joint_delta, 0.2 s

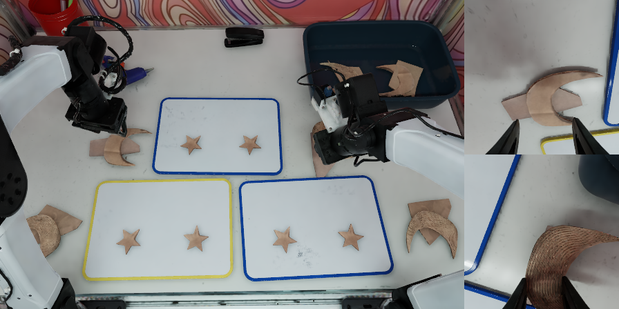R joints 16 93 53 -27 -1 -5, 340 -204 54, 38 14 -91, 36 -93 1, 36. L joints -6 115 89 -62 -1 7, 381 271 61, 1 0 -100, -20 -98 -1, 54. Camera -11 -3 718, 45 0 -89, -1 -100 -1

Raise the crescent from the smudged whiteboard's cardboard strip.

R500500500500500500490 L515502473518505457501
